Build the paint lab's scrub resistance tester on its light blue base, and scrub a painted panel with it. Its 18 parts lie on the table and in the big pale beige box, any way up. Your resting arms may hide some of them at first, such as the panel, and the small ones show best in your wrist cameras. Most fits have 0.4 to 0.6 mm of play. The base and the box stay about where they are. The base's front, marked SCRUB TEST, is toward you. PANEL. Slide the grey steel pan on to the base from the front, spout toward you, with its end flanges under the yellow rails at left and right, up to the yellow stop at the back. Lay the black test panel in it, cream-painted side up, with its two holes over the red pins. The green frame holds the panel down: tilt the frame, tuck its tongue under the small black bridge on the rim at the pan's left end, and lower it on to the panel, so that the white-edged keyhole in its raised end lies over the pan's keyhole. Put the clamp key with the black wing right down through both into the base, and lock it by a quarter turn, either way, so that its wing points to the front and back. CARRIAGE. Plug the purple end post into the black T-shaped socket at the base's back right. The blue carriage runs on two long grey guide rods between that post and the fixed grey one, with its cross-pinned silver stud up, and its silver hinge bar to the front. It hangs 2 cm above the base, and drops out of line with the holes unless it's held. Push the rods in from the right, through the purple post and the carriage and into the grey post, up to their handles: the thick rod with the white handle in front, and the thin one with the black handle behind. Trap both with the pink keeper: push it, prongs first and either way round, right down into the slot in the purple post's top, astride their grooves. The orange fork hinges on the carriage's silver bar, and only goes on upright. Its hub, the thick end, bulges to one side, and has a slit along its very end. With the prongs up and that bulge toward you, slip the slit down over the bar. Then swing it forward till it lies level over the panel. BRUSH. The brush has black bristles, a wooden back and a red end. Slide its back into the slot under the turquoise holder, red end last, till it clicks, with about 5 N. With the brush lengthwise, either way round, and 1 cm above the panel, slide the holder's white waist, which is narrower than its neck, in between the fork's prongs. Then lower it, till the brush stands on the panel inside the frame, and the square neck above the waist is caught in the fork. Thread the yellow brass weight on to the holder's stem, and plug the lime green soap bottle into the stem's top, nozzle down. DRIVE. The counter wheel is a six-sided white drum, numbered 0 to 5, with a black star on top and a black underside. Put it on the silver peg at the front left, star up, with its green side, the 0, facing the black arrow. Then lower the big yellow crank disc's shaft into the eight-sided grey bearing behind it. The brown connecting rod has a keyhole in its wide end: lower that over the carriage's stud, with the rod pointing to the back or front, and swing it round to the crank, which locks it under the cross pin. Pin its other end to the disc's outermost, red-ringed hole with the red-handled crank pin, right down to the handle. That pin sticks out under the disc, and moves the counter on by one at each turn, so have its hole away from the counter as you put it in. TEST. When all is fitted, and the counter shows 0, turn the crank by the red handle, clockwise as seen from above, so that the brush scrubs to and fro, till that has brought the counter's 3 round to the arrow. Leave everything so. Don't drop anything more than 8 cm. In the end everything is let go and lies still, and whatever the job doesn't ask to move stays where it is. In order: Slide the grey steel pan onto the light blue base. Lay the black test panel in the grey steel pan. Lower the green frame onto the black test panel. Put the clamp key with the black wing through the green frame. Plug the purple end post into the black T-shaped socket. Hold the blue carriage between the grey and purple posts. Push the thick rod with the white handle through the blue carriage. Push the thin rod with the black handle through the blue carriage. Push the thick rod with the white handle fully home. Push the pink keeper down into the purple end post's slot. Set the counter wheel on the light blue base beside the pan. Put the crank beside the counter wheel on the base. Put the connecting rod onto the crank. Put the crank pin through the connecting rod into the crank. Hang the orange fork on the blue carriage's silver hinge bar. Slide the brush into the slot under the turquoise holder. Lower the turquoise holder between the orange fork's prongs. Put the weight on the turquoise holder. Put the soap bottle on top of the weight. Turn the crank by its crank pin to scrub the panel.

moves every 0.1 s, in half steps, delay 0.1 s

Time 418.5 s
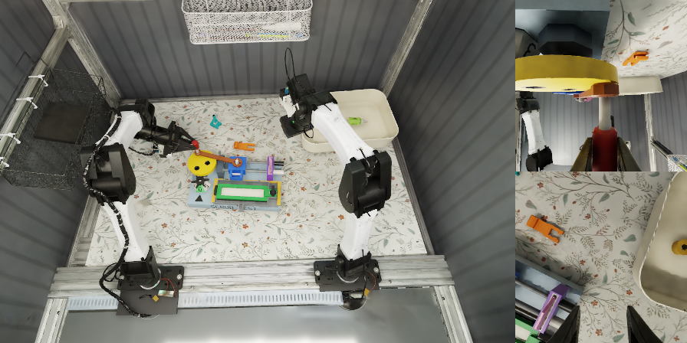C560 R519696403483589542592499540043 L435705393584554505498494600019

L499528503480500501490
L500528500488500507490
L501524502492500511490
L498524501498498510490
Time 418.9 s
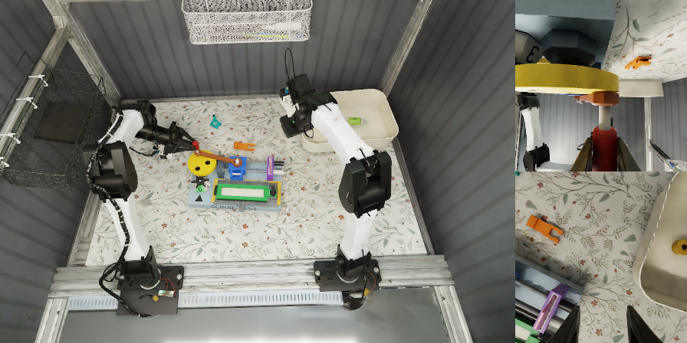C560 R519696403483589542592499540043 L435707394583555502498499600019

L499524498505498509490
L496524497509500504490
L495526496509500500490
L493528499504500495490
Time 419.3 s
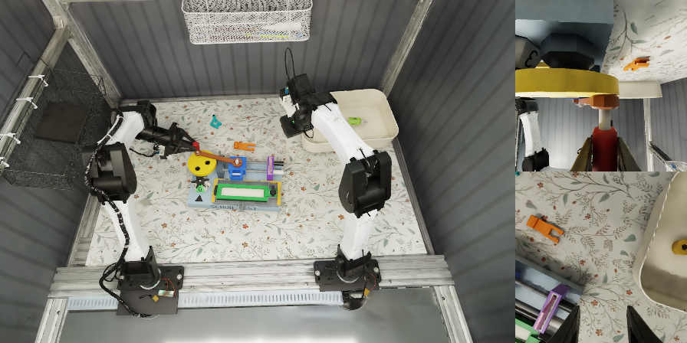C560 R519696403483589542592499540043 L435707393583556505497495600019

L490530498500502491490
L491532500494502492490
L494534501487502493490
L496536502485502497490
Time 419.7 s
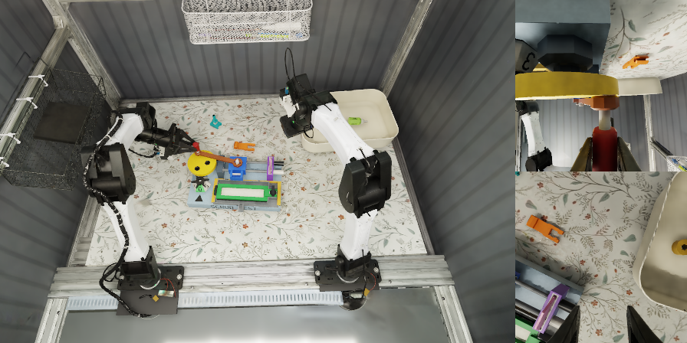C560 R519696403483589542592499540043 L435708393584554506497493600019

L499536503485502501490
L500536500491502505490
L497532499494500506490
L496528500
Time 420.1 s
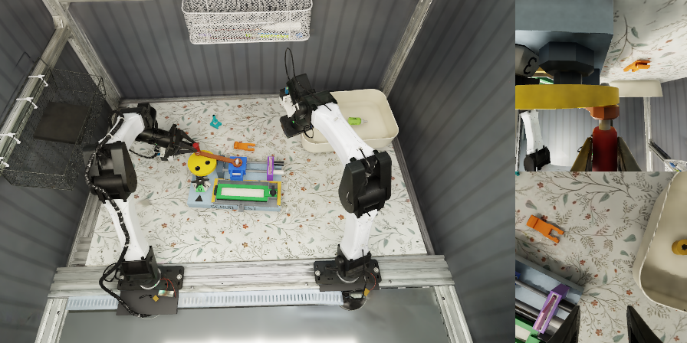C560 R519696403483589542592499540043 L435709393584554504497497600019

L496528500
L496528500
L496526500
L496526500
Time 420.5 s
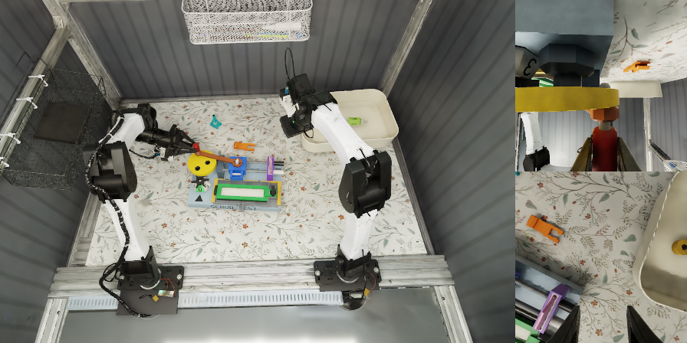C560 R519696403483589542592499540043 L435710394584554504497497600019

L496524500
L497522499
L497520499
L497518499
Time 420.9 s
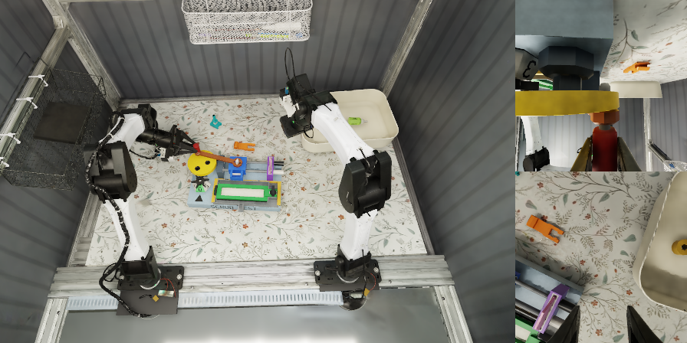C560 R519696403483589542592499540043 L435711394584554504497497600019

L497516499
L497516499
L496514497
L496514497
L496514497
L496512497
L497512499
L496512497
L496510497
L496510497
L498510496
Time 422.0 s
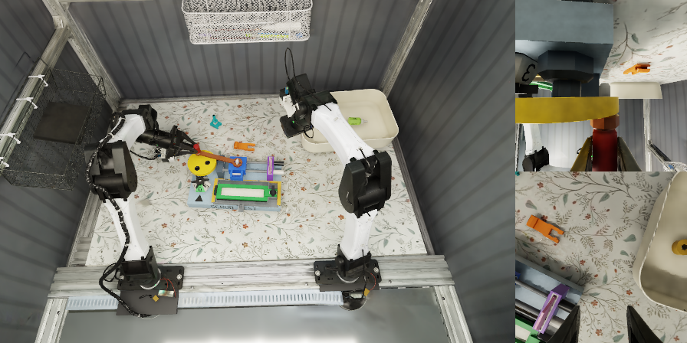C560 R519696403483589542592499540043 L435712394584554504497497600019

L498508496
L498508496
L496508497
L499502498
L499498498500500500490
L499498498500500500530
L499498498500500500530
L499496498500500500525
L505478504504500495500
L507468505507500492500
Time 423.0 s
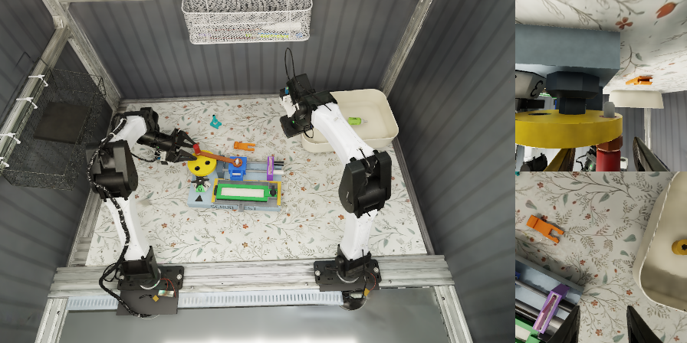C560 R519696403483589542592499540043 L434716393582557502498500600048

L507468505507500492500
L506470506507500492500
L506470506506500494500
L505474504506500494500
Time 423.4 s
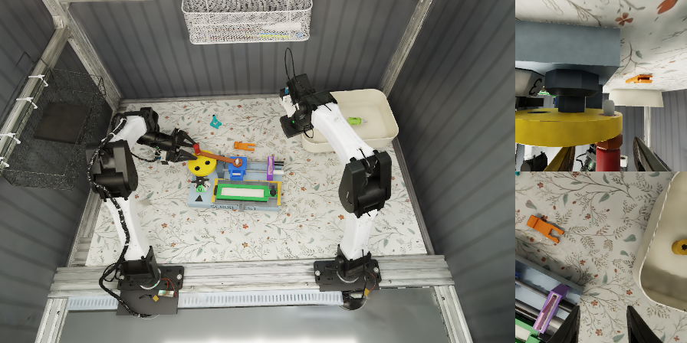C560 R519696403483589542592499540043 L434715393583556502497500600048

L504478503
L502484499
L501490497
L499494498
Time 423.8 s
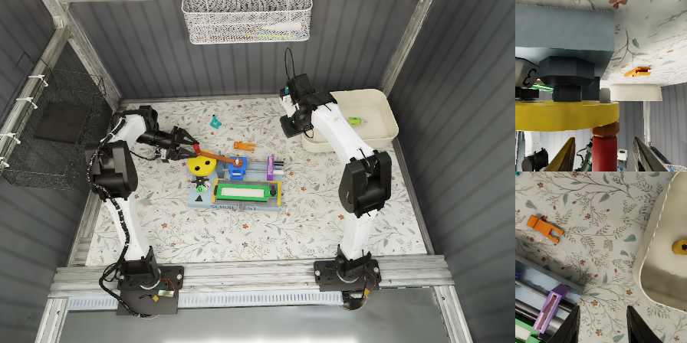C560 R519696403483589542592499540043 L435712394584554503497498600048

hold
hold
hold
hold
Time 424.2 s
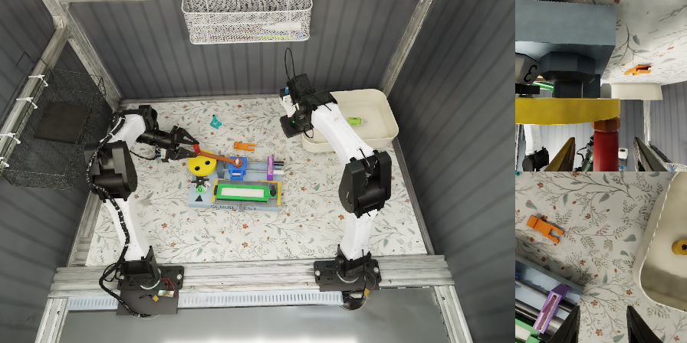C560 R519696403483589542592499540043 L435712393584554503497498600048

R476510510499486503500 L496492500
R455522522499472507500 L491482500
R418536537502450512505 L473452505505498502500
R393544546505432518505 L457428509505496502500
R372544545511418521508 L461422516521488509500
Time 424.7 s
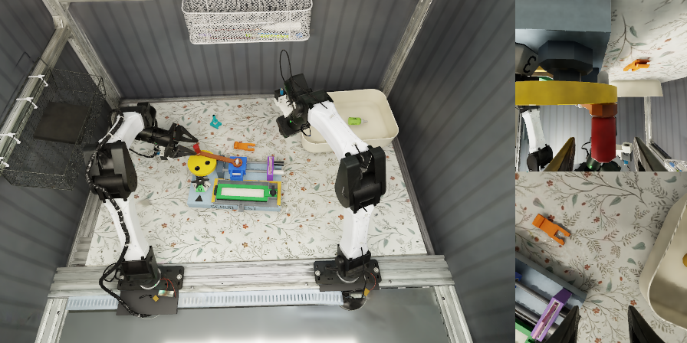C560 R513702408474589537585502553047 L433706395584554505497495600048

R362538539516410526506 L477428517534482516500
R359532530522406529510 L498442517544476524500
R361528524527404533507 L503450535554470530500
R367542519527410533500 L507456544563466532500
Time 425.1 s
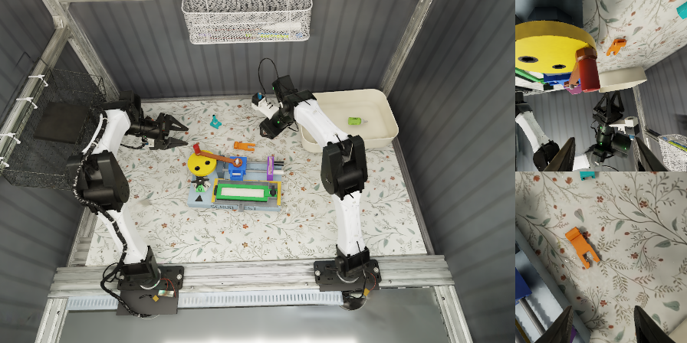C560 R496710414454584528560506580058 L431693394580556521491477597048

R374554515526416532500 L508456548568462534500
R395556506519432526500 L506452542572460534505
R411552500515444524500 L506442542579458533505
R438530494510460519500 L505436543583456533505
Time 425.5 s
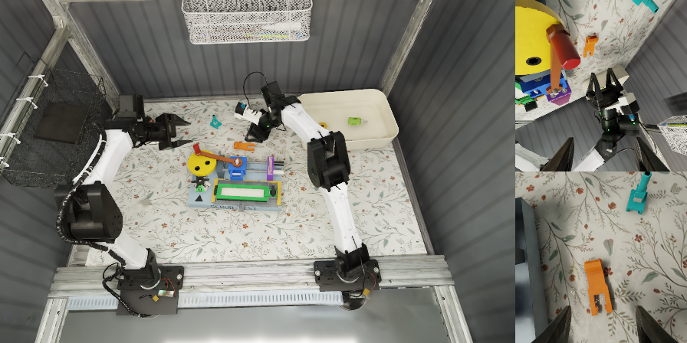C560 R480721418437576516528503596059 L436686392568557546487448584051

R454514495508472516500 L503432544587454531500
R468500495507482512500 L505434538588454528500
R475496495505486509500 L504434534588454525500
R478498493502490508500 L511452521579460521500
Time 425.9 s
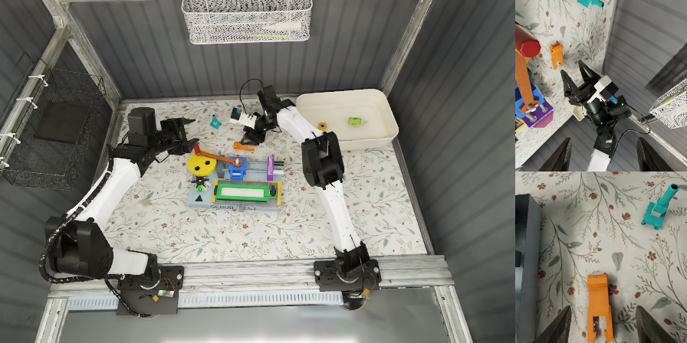C560 R475724418432572512517500599059 L442680390552545572488420558055

R482500492499492507500 L517466511571466519500
R484502491498492505500 L514480509559472516500
R485504490497492506500 L507486510548476513500
R486504491497494504500 L498484513536480508500
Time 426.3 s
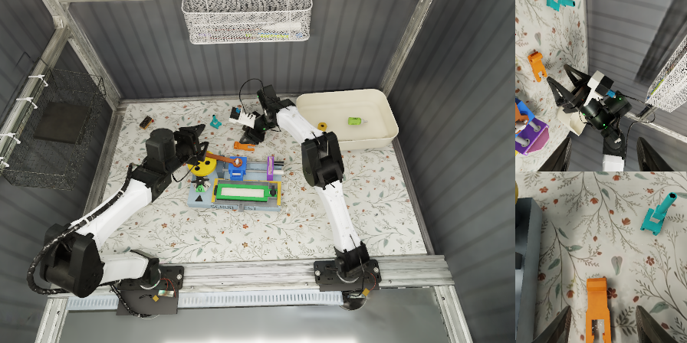C560 R474724418430571511515499599059 L449682387544531585495407536055

R491504491 L494484514530484505500
R497502495 L490480515523486501500
L490482515518488500500
L490484515515490499500
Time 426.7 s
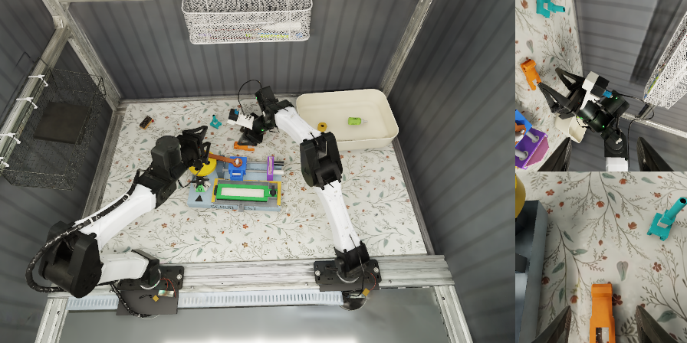C560 R472724417429570509512500599059 L450682387540525588497404529055

L489486513513490500500
L490488512513492500500
L490488512512492498500
L492490511511492499500
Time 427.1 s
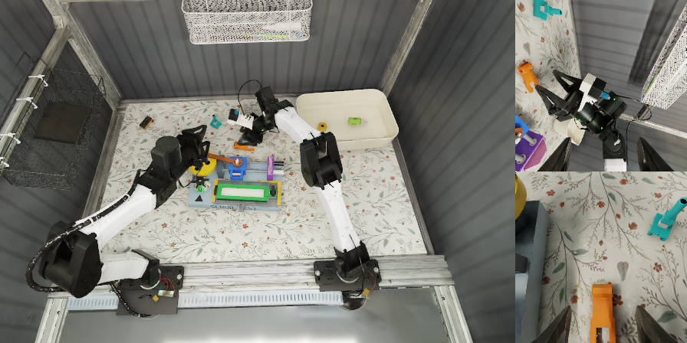C560 R472724417429570509512500599059 L449681387538523589497404527055

L496488509510494497500
L499492507506496499500
L500498504
hold
